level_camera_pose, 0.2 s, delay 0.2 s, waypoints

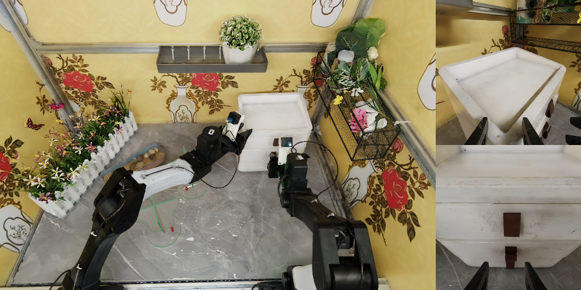R 218 721 557, -7 35 93, 100 0 7, 40. L 100 643 615, 70 5 71, 71 1 -70, 35. Camera 894, 0 76 64, 100 -1 0
R555680389493535593600500507040 L525661404570505571571501430035

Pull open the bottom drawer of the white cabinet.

R555691386494537593600501507040 L525668404570515570571501429035
